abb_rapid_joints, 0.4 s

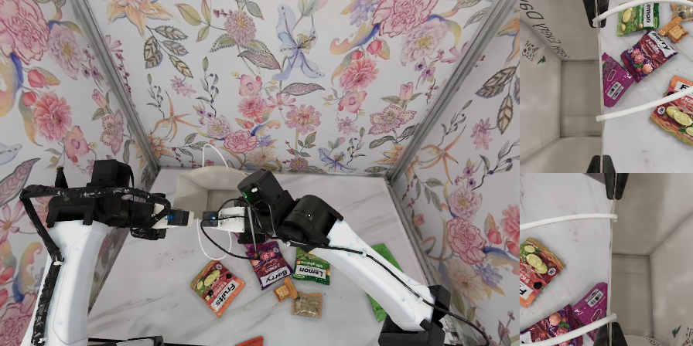R joints 56 107 125 -60 -1 -48, 269 104 331, 38 62 -68, 85 5 52, 3. L joints 8 80 99 -87 42 102, 269 230 329, 38 -62 -69, -86 3 -51, 3. Camera -44 23 834, 69 3 -72, 5 -100 0
T_ROB_R: MoveAbsJ [56.2,107.2,124.7,-60.5,-1.3,-47.6], vmax, fine, tool0;
T_ROB_R: g_MoveTo 3.1;
T_ROB_L: MoveAbsJ [8.0,79.5,99.1,-86.9,41.6,101.8], vmax, fine, tool0;
T_ROB_L: g_MoveTo 3.3;

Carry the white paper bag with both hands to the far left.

T_ROB_R: MoveAbsJ [56.3,107.3,124.6,-61.1,-0.5,-47.6], vmax, fine, tool0;
T_ROB_R: g_MoveTo 1.6;
T_ROB_L: MoveAbsJ [8.0,79.5,99.3,-86.5,42.5,102.0], vmax, fine, tool0;
T_ROB_L: g_MoveTo 1.4;
